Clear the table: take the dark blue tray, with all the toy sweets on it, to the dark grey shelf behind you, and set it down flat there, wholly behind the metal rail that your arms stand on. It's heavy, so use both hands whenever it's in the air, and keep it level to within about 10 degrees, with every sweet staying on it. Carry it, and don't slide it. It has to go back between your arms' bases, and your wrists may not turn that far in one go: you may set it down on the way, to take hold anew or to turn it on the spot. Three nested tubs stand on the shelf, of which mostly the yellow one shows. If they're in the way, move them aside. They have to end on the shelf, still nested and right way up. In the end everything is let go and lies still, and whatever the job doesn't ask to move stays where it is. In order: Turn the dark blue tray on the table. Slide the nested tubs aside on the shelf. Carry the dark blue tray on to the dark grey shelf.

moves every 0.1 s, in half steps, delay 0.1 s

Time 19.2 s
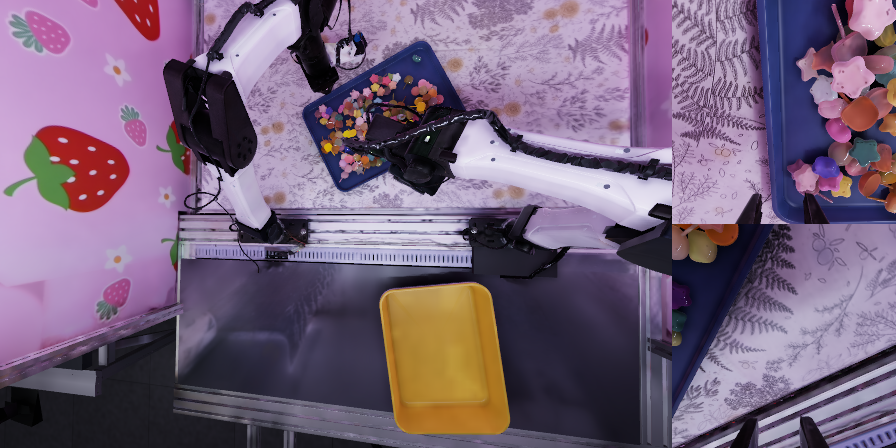C580 R514650268500600498590499457023 L463660335502600498540498408023

R461484430499446496500
R461488430500446494500
R461492430499446493510
R462496428500446492510
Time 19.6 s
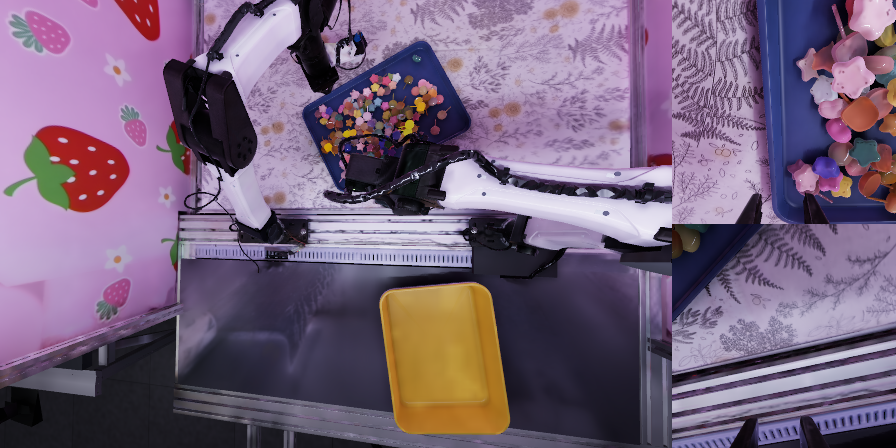C580 R507647258499600498598500481028 L463660335502600498540498408023

R464498430500446492512
R464500427502446493507
R466500427502446493511
R465502426502446493508
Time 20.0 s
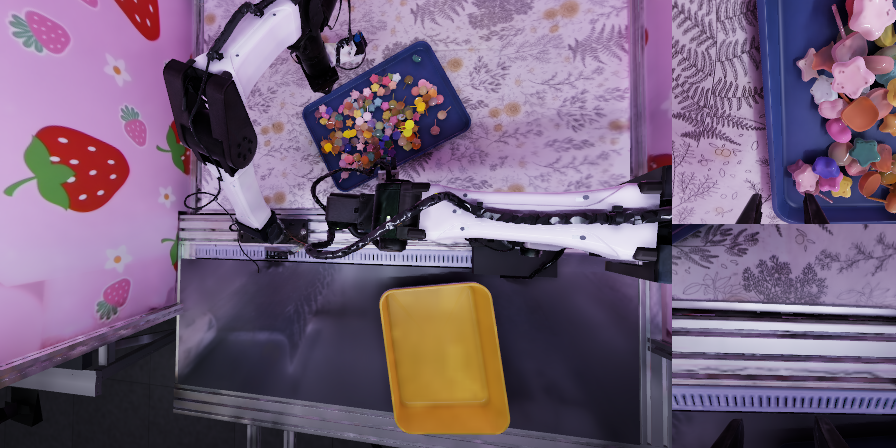C580 R500646244500600499599500513044 L463660335502600498540498408023

R466504427502446493511
R466506427502446493507
R468508426503446494511
R468508423503444494507
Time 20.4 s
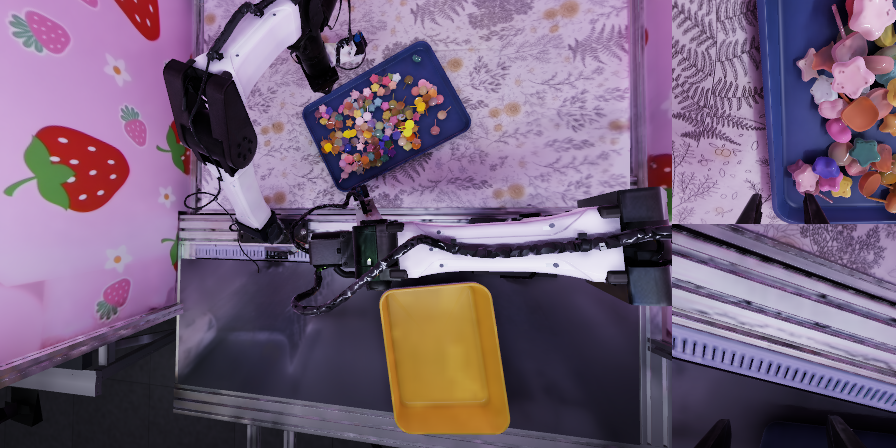C580 R494645232501600499592500540058 L463660335502600498540498408023

R469510421503444494511
R469512424503444494507
R472514424503444494511
R474516423503444494507
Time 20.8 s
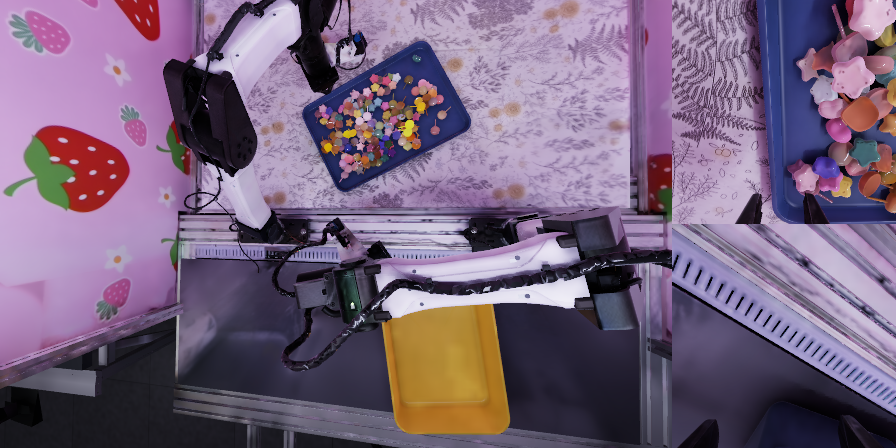C580 R489645221501600499579500562069 L463660335502600498540498408023

R478518419504444493511
R482520418504444493507
R488524418504444493509
R494528418506442494506
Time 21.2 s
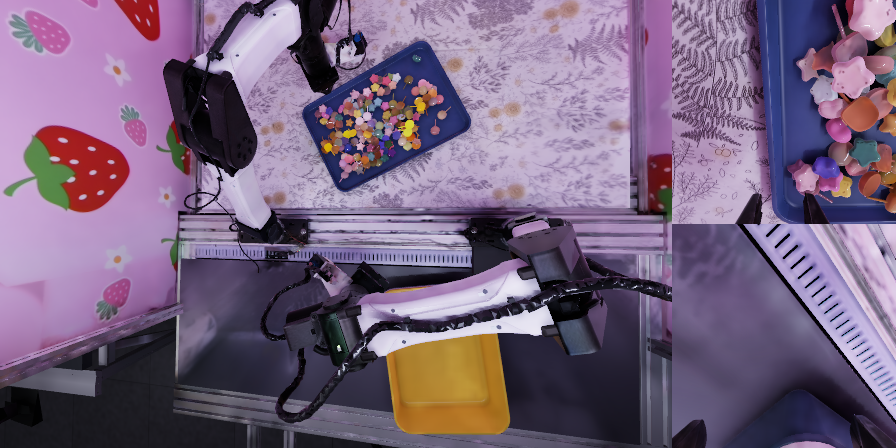C580 R485646208501600500558500581081 L463660335502600498540498408023

R498530419504442496500
R502532418504442496500
R505536418504444496500
R508538418504444496500
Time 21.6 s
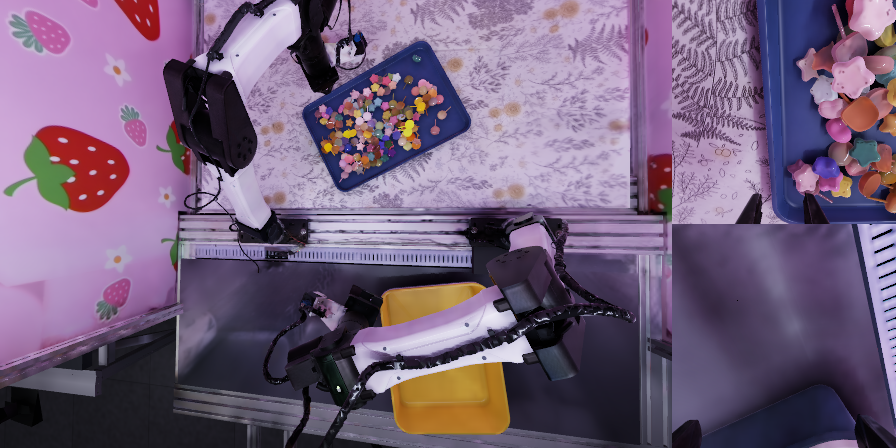C580 R485650193501600501529499596084 L463660335502600498540498408023

R512540420504442496500
R515542420504442496500
R508534445503458497500
R507532449503464497500
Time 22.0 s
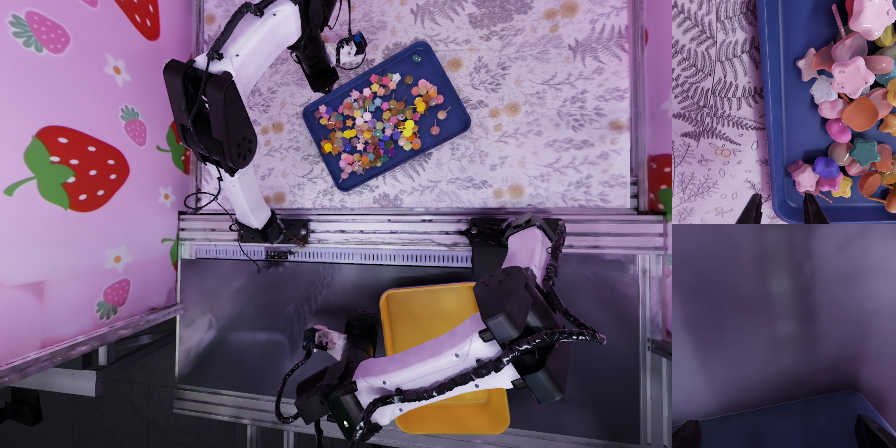C580 R487653182502600502504498600084 L463660335502600498540498408023

R507530452501468499500
R504532449501468499500
R505530459501476499500
R504528460501484499500
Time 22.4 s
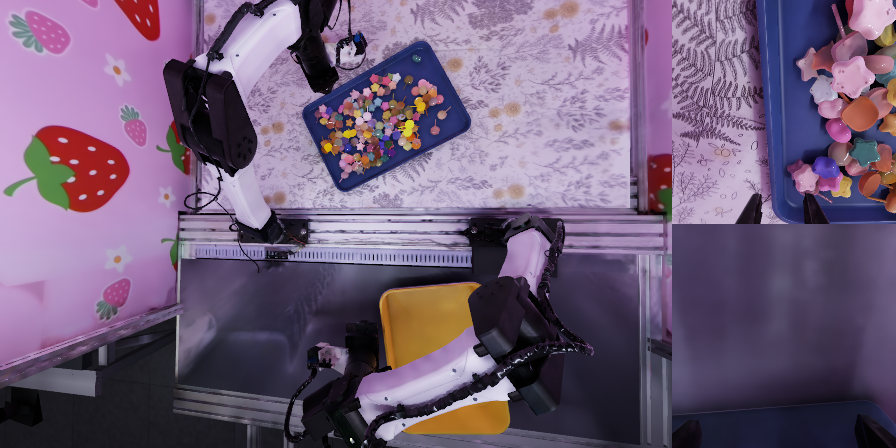C580 R489655177501600502491498600084 L463660335502600498540498408023

R501526466501492499500
R499526467
R504528469
R505528470
